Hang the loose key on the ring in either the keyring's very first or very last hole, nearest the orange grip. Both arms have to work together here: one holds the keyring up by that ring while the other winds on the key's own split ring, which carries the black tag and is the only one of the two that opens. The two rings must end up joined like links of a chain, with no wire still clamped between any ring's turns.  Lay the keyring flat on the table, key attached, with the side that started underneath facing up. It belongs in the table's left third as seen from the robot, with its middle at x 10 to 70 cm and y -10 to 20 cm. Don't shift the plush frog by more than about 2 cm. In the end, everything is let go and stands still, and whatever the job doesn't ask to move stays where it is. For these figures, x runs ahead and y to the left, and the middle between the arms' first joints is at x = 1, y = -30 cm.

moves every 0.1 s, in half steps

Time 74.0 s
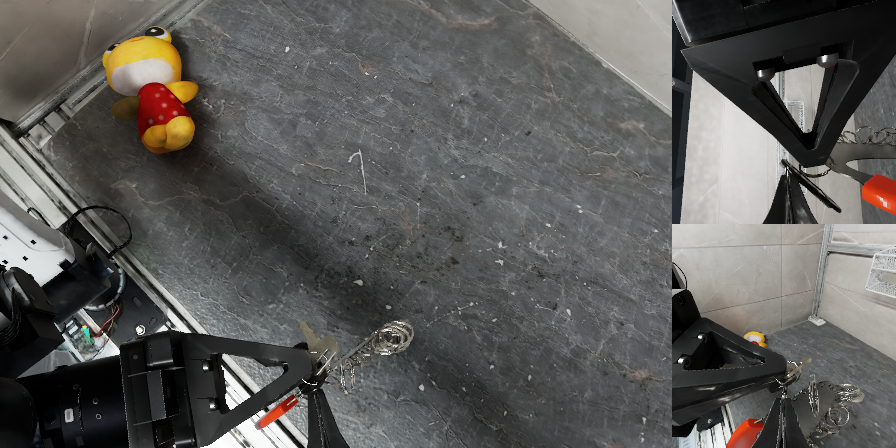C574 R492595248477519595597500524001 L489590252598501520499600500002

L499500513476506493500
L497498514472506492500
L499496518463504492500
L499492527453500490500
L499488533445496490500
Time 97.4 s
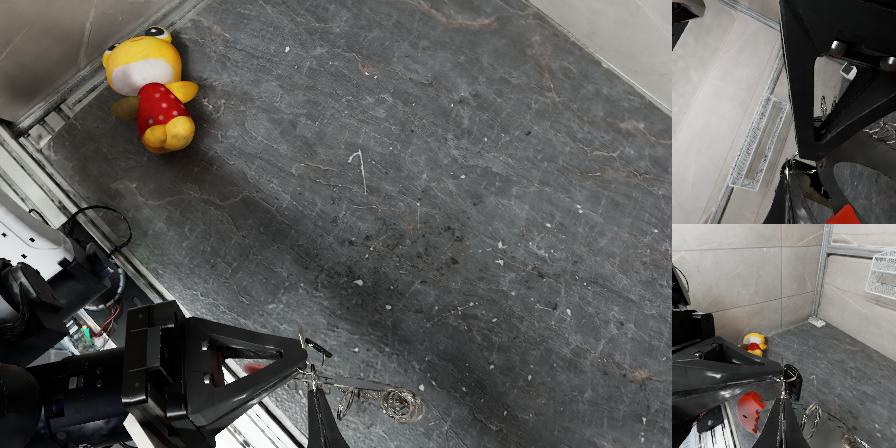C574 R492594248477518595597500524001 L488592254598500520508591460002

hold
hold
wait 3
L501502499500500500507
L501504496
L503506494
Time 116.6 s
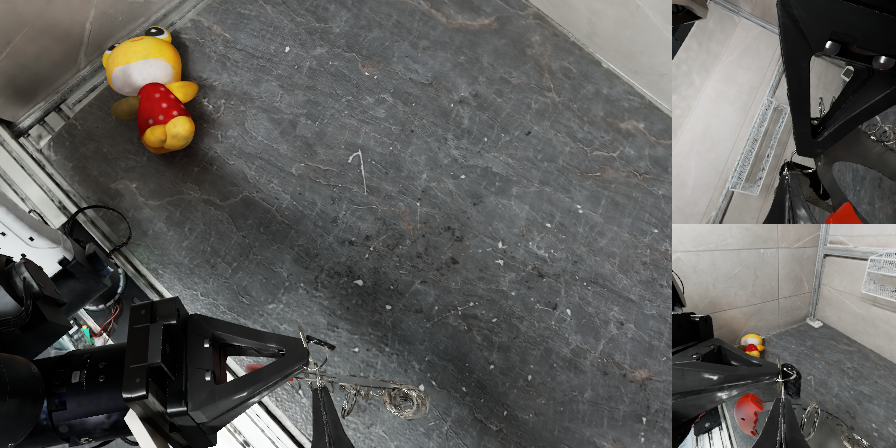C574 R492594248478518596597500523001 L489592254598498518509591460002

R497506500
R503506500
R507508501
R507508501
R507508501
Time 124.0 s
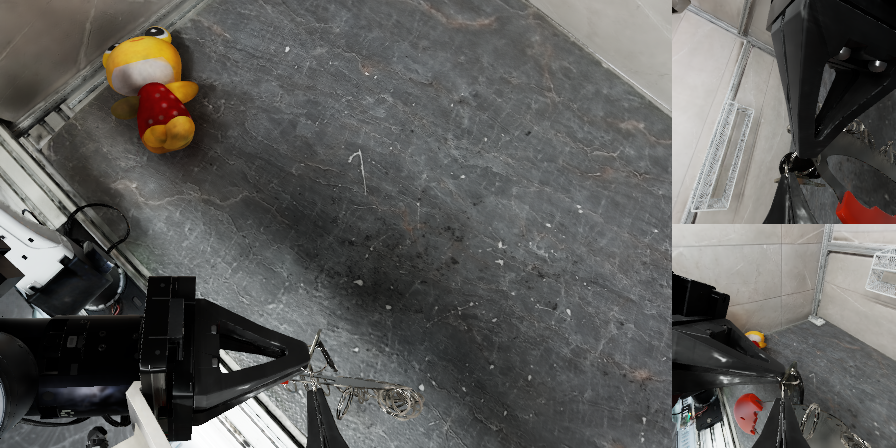C574 R492595248477520595597500524001 L489593254597525504480586453002

R501496501 L500508500
R500494500 L500506500
R500494500 L500506500
R501492501 L500504500
R501492501
R503492500
R501492499
R500492500
R500492500 L499502499
R503492500 L494504497
R503492500 L493504499
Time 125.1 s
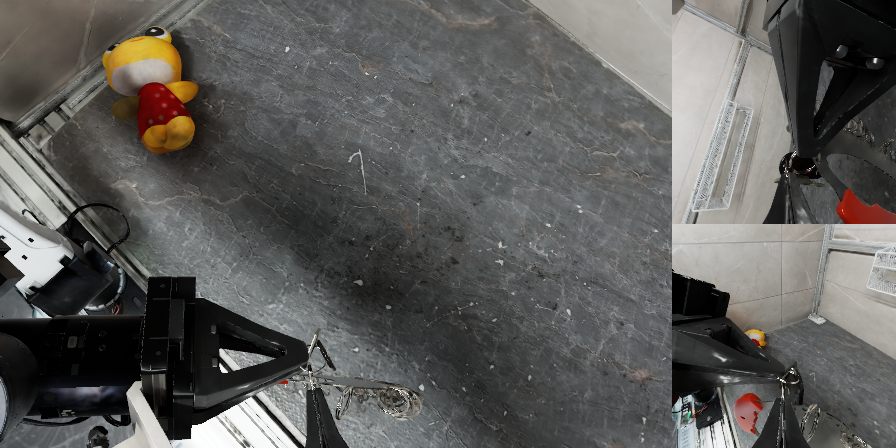C574 R491596248477520595597499524001 L488594254597526504479586454002

R500492500 L491504497
R500492500 L491504497
R503492500 L493504499
R504492501 L494504497
R503492500 L494504497
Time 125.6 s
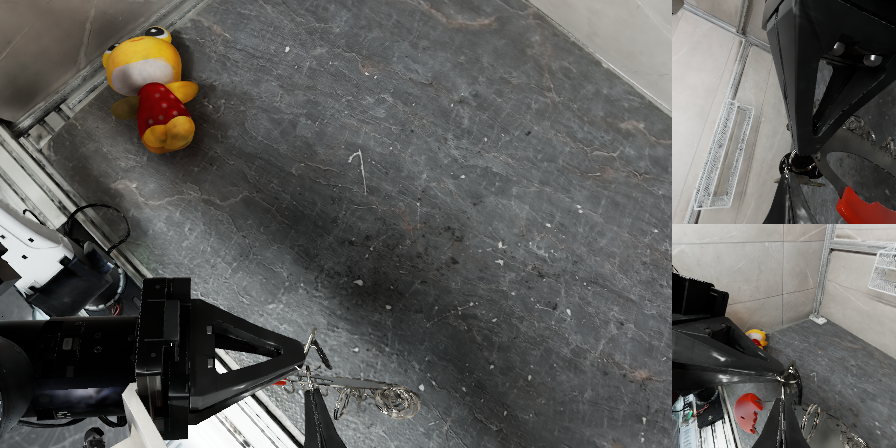C574 R491596248476520595597499525001 L488594254597526505479587455002

R503492500 L496504496
R503492500 L497504497
R504492501 L497504497
R500494500 L500504497
R500494500 L503504497
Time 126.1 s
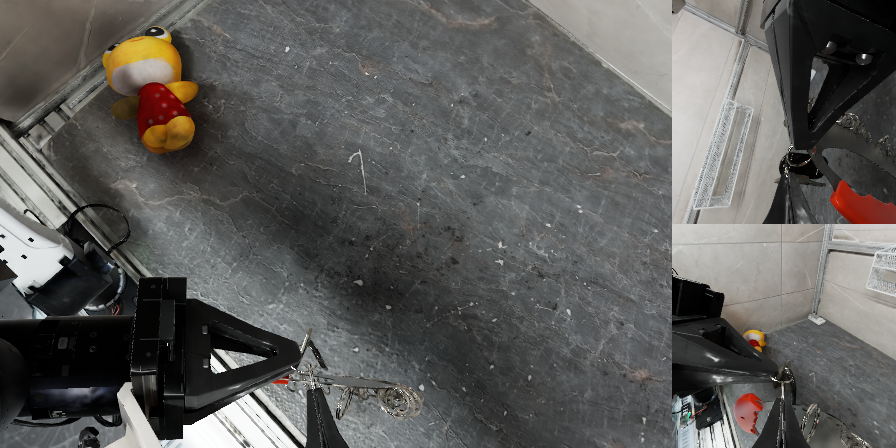C574 R492595248477520595597499524001 L487594254597526504479587455002

R500494500 L503502497
R500494500 L503502497
R499494499 L503502497
R499494499
R500494500
R500494500
R500494500
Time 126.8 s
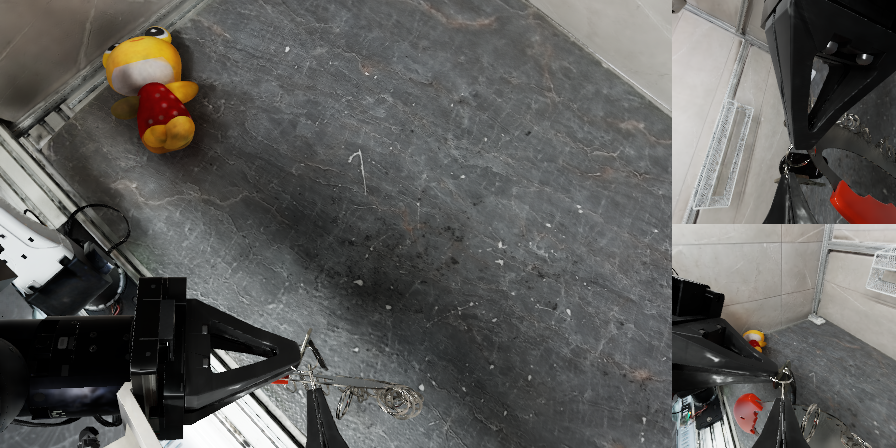C574 R492595248477520595597499524001 L487594254597526504479586454002

R500496500
R500496500
hold
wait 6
L499504499
L499508499
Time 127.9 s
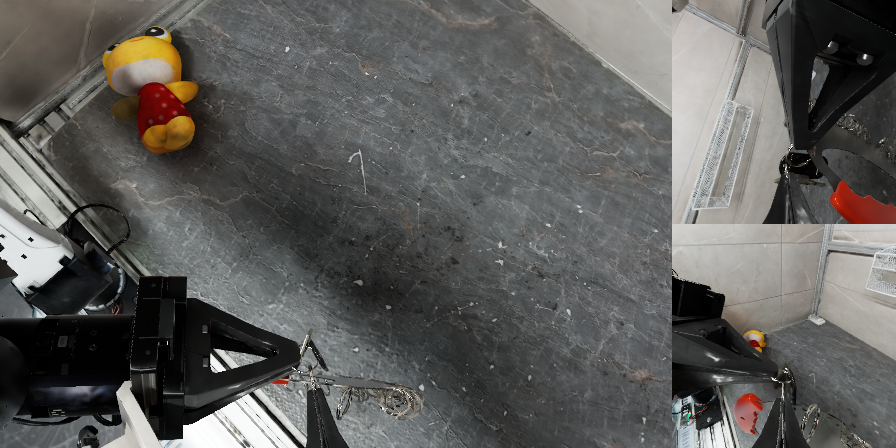C574 R492595248477520595597499524001 L487594254597525504479586454002

L500510497
L500514497
L500510497
L500510497
L500510497
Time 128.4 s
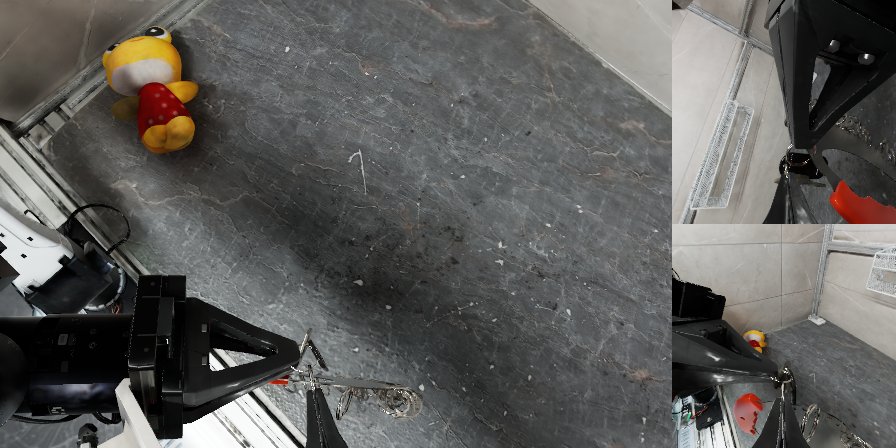C574 R492595248477520595597499524001 L487594254597524503480586453002

L499510499
L499510499
L499510499
L499510499
L499510499
L499510499
L499508499
R500496500 L499508499
R501494501 L499506499
R501494501 L499506499
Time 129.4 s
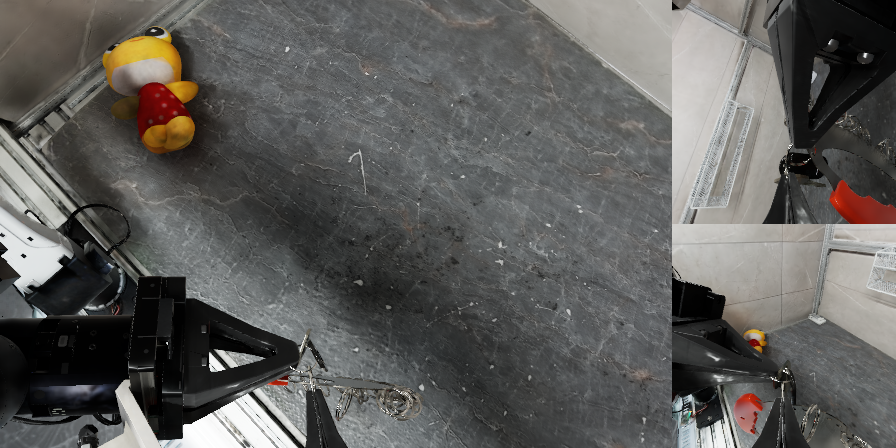C574 R491595248477520595597499524001 L487594254597524504480586453002

R500494500 L500506500
R500494500 L501504499
R501494501
R501494501
R500492500
R499492501
R501492501
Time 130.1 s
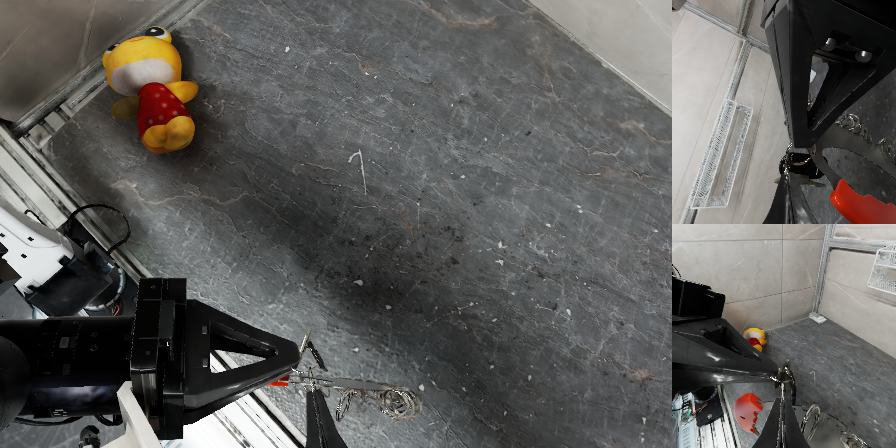C574 R492596248477521595597499524001 L487595254597525504480586453002

R500490503
R500490503
R499490501 L501502499
R499490501 L501506499
R499490501 L500510497
R500490503 L501512496
R500488503504500504500 L501510496
R500484503506500506500 L500508497
R497482503507500504500 L500506497
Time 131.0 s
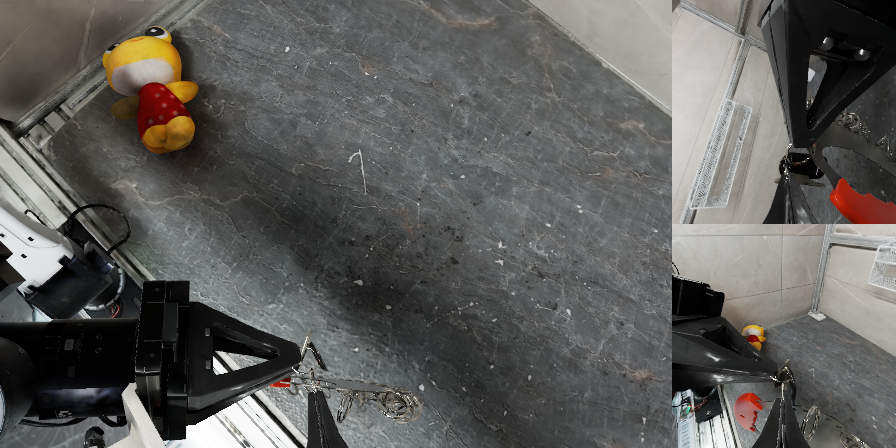C574 R492597247477523595597498524001 L487596254597525504480586454002

R497482503507500504500 L500506497
R497482503509500506500 L500504497
R499482504509500506500 L500504497
R497480503509500506500
R497482503509500506500 L499504499
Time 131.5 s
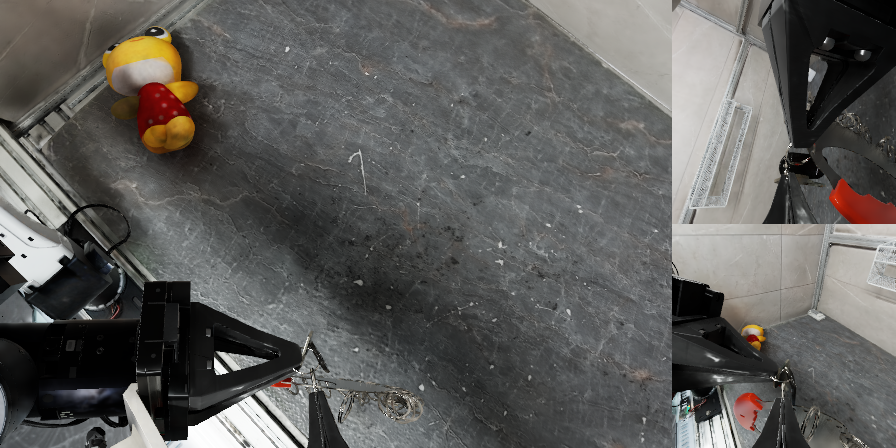C574 R492597247477523595597498524001 L487596253597525504480586453002

R497482503509500506500 L499504499
R499482504509500506500 L499504499
R499482504509500506500 L499504499
R496482504509500506500 L499504499
R496482504509498506500 L499504499
R496482504509500506500 L501504499
R496482504509500506500 L503502500
R496480504509498506500 L506500500
R499478504509500506500 L507500501
